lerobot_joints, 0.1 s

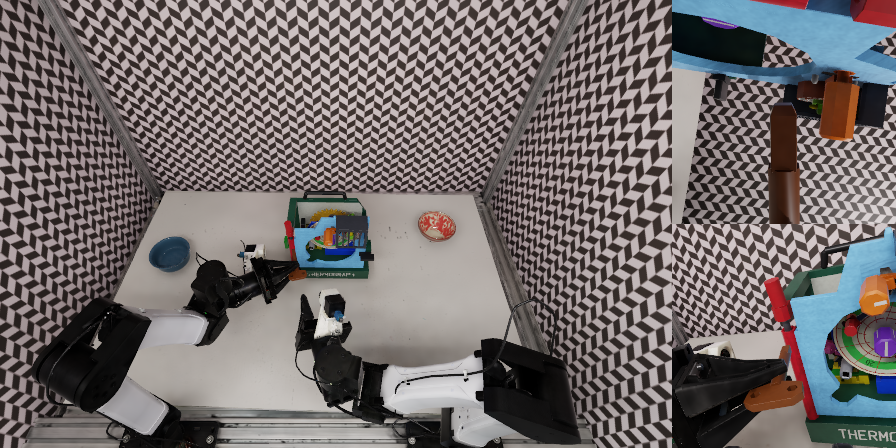R joints 77 81 31 47 60 18, 220 -4 225, 96 29 -4, 27 -93 -26, 35. L joints -24 92 29 62 38 -98, 322 46 189, 46 -89 -2, 15 6 99, 9. Camera -109 -52 870, 64 0 -77, 0 -100 0
{"right_j1.pos": 77.0, "right_j2.pos": 81.2, "right_j3.pos": 31.3, "right_j4.pos": 46.8, "right_j5.pos": 60.1, "right_j6.pos": 18.1, "right_grip.pos": 37, "left_j1.pos": -24.2, "left_j2.pos": 91.5, "left_j3.pos": 28.9, "left_j4.pos": 61.8, "left_j5.pos": 38.5, "left_j6.pos": -98.1, "left_grip.pos": 10}

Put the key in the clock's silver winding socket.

{"right_j1.pos": 75.9, "right_j2.pos": 80.3, "right_j3.pos": 30.5, "right_j4.pos": 43.6, "right_j5.pos": 57.1, "right_j6.pos": 32.9, "right_grip.pos": 38, "left_j1.pos": -24.2, "left_j2.pos": 91.1, "left_j3.pos": 28.7, "left_j4.pos": 61.7, "left_j5.pos": 38.5, "left_j6.pos": -98.1, "left_grip.pos": 0}
